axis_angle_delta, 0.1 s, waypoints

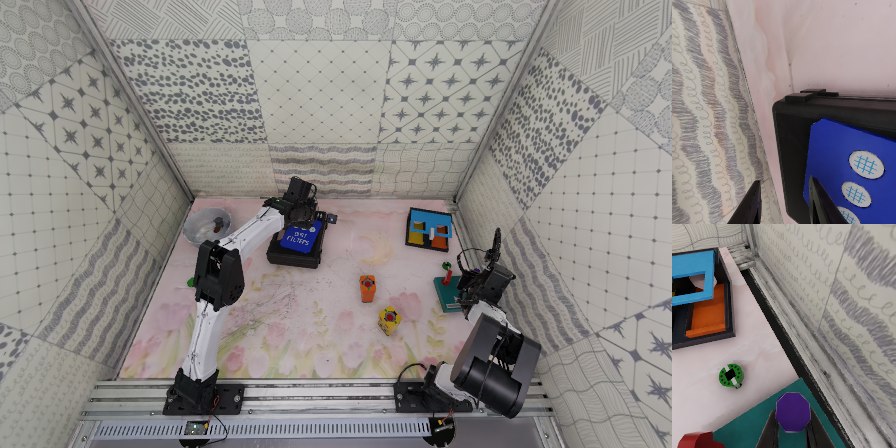R 317 -495 88, 73 -36 -58, -45 -89 -1, 19. L 552 40 125, 61 -24 -75, -72 21 -66, 35. Camera -106 -40 878, 63 -1 -78, -1 -100 1

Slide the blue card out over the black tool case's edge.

right position: 0.7 -0.4 1.6; rotation: -0.52 -0.82 0.24 5.2; gripper: 0.8
left position: 1.4 1.3 -0.6; rotation: 0.99 -0.05 0.10 2.7; gripper: 3.4
